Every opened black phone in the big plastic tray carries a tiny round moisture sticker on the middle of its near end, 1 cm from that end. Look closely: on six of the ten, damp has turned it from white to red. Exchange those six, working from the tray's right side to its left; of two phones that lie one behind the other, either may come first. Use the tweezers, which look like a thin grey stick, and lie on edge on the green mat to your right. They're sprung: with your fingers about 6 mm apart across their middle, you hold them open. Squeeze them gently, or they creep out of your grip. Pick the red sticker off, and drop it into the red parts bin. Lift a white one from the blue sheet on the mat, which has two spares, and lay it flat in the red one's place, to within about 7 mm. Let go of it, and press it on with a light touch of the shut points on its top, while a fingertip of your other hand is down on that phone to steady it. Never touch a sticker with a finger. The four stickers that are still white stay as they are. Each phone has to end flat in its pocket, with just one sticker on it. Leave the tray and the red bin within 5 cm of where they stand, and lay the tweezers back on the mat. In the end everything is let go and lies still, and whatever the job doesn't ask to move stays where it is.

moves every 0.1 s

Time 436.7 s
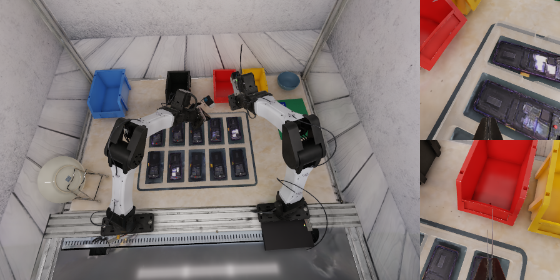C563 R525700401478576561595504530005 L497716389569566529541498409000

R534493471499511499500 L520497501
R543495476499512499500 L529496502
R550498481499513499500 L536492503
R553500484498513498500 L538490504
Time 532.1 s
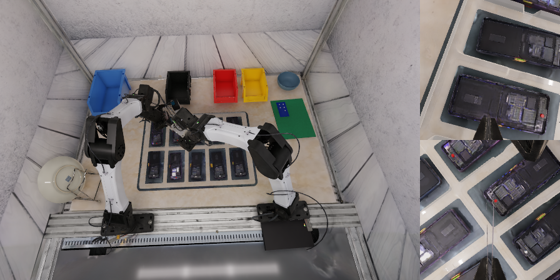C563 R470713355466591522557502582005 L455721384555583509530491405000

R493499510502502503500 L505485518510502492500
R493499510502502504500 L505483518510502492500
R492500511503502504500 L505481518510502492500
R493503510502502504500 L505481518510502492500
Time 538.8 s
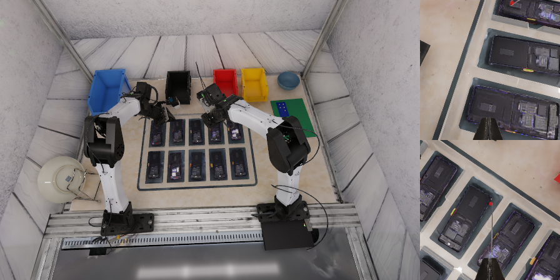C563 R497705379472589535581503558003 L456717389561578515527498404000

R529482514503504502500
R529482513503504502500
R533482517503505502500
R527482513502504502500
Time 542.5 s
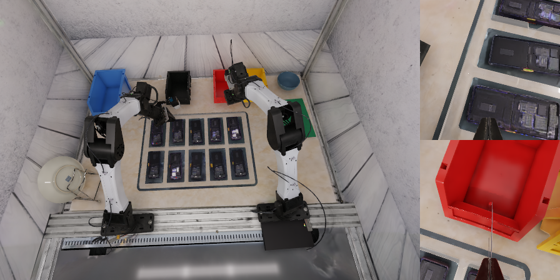C563 R522710412482588544594502534003 L456717389561578515527498404000

R500500501500500500506
R500500501500500500506
R500499501500500500505
R499498501
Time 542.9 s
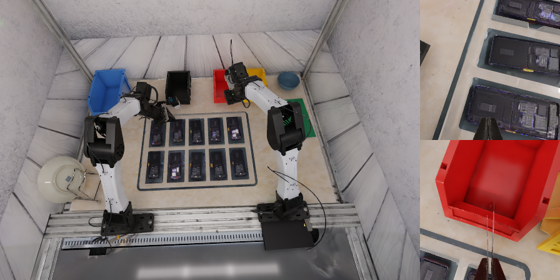C563 R522710412482588544594502534005 L456717389561578515527498404000

R498488504503500501500
R498478507505500502500
R497470495505501502500 L504502500
R497462482505502502500 L509505501
R498461478504502502500 L509506502
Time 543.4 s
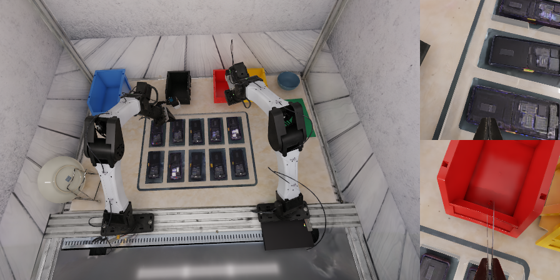C563 R523708410482588544594502533005 L456718389561578515527498404000

R506463471504505501500 L507508502
R509471466503507501500 L505510502
R513482459501509500500 L502510502
R522485469501509501500 L501512501
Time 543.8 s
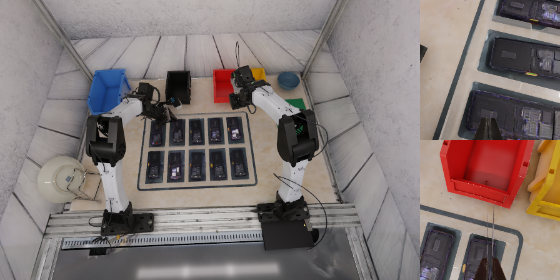C563 R527703400485588545596502528005 L457719390561578516527498404000

R531484481503510501500 L501514499
R538485489503510501500 L501516498
R532486495504509501500 L501513497
R533488498503509501500 L501512497
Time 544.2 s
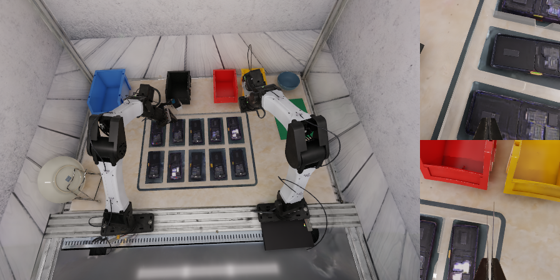C563 R538702395490589545598502518005 L457722390561577516527498404000

R533488498503508501500 L501512497
R540489497503509501500 L501513497
R532488497503507501500 L501512497
R531488498503506501500 L501512496
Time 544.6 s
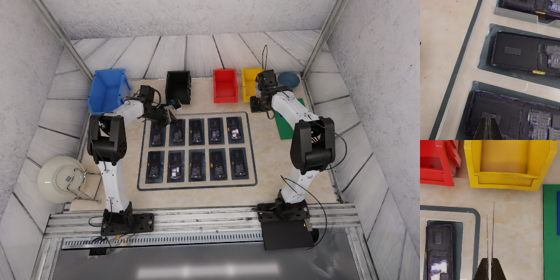C563 R551703395495589545600502508005 L457723390561577516527499404000

R531488499503505501500 L501511497
R537490497502506500500 L501511496
R529490497502505500500 L501511496
R529490497502505500500 L500511496
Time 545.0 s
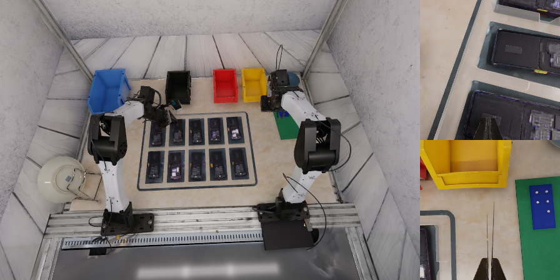C563 R563704395499590544600501499005 L457725390561577516527499404000

R530490497502504501500 L500510496
R536491496502506501500 L500510496
R529491496502505501500 L500509496
R528495496502504500500 L500510496
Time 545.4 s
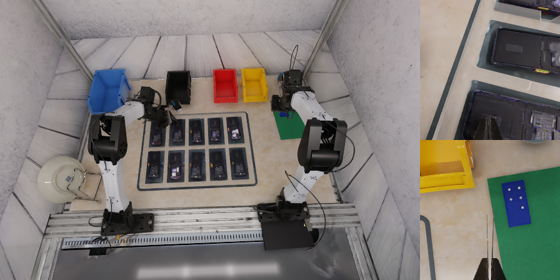C563 R575704395503590544600501491005 L457725390561577516527499404000

R528499498501504501500 L499510496
R532502499501505501500 L499510496
R526501500501504501500 L499509496
R518510502501503500500 L499508496
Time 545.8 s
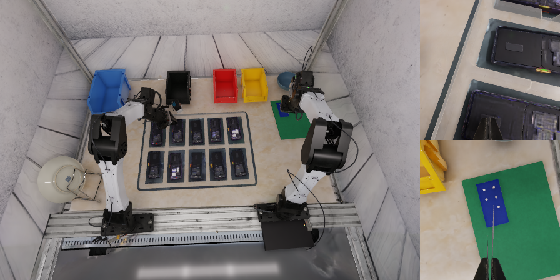C563 R585705394507589544599501483005 L457726390561577516527499404000

R509516503500501501500 L499508496
R507521503500501501500 L499508496
R507520502499501501500 L499506497
R506513502 L500503499
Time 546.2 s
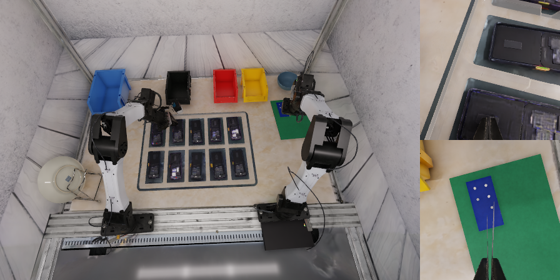C563 R588710394507590543598501481005 L457727389561578516527498404000

R503509503 L500503499
R499509503 L500503499
R498511502 L499503499
R498513501 L499503499
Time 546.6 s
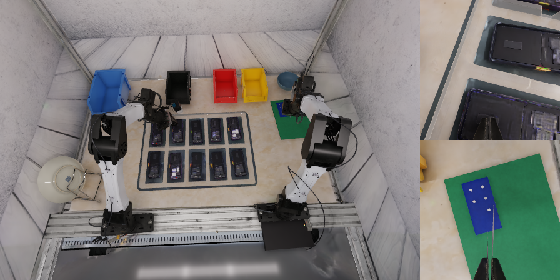C563 R589712395508590544598501481005 L457727390561577516528498404000

R498512501 L499503498
R498512501 L499503498
R498509502 L499503498
R498506501 L499503498
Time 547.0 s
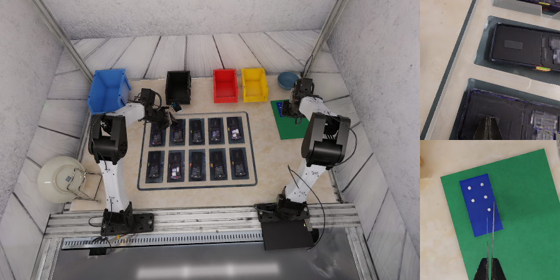C563 R589715395508590543598501481005 L457727390562577516527499404000

R498504501 L499502498
R498503501 L499502498
R498503500 L499503498
R498503499 L499503498
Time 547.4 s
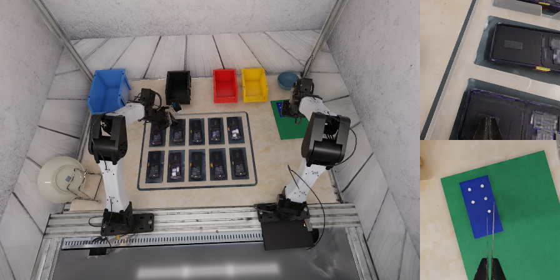C563 R589716395508590544598501481005 L457727390562577516528499404000

R498503499 L499502498
R498502499 L499502498
L499502498
L499502498
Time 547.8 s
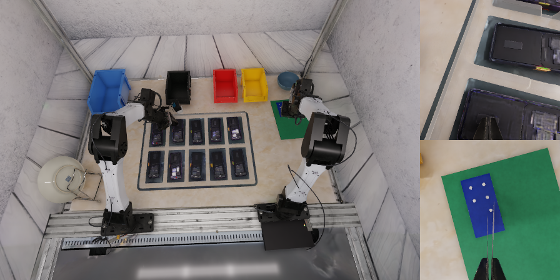C563 R588716395507590544598502482005 L457727390562577516528499404000

L499502498
L499502498
L499502498
L499502498
R500503498 L499502498
R499506497499501501500 L499502498
R499507496498501501500 L499502498
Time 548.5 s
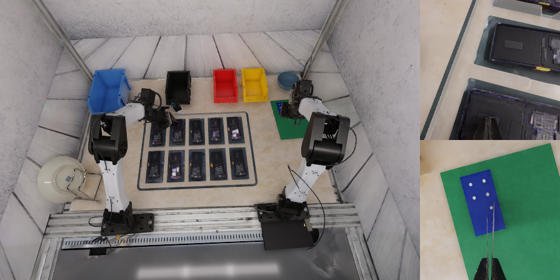C563 R588718394506590543598502482005 L457727390562577516528499404000

R499506497498501501500 L499502498
R499507496497501501500 L499502498
R499506496 L499502498
R499505496 L499502498
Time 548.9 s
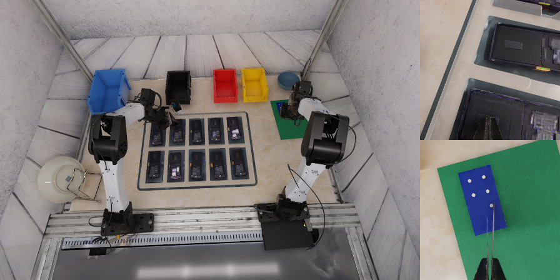C563 R588719394506591541598502482005 L457727390562577516528499404000

R499503497 L499502498
R499502497 L499502498
R499501498 L500502499
R499501498
R499501498
R499501498
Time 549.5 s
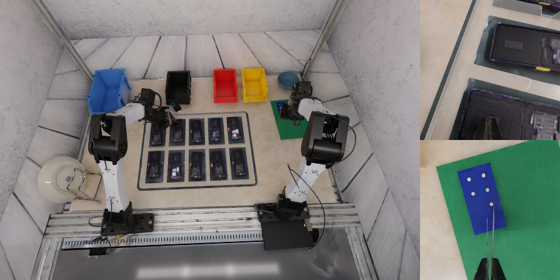C563 R588719393506591541598502481005 L457727390562577516528499404000

R499501498
R499501498
R499501498
hold
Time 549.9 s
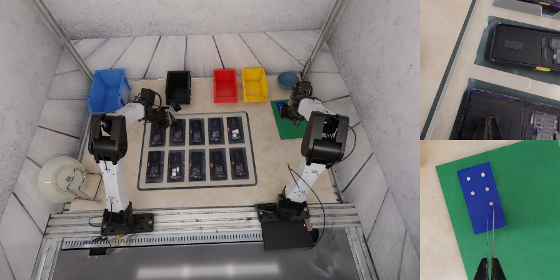C563 R588720393506591541598502481005 L457727390562577516528499404000

hold
hold
hold
hold
hold
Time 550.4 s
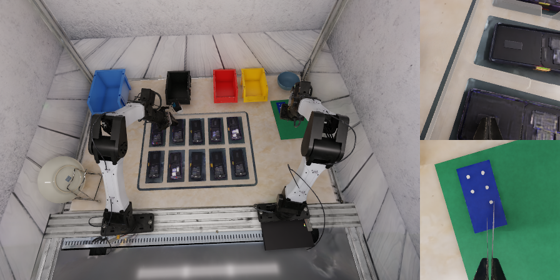C563 R588720393506591540598502481005 L457727390562577516528499404000

R500500500500500500495
R500500501500500500495
R500500501500500500504
hold
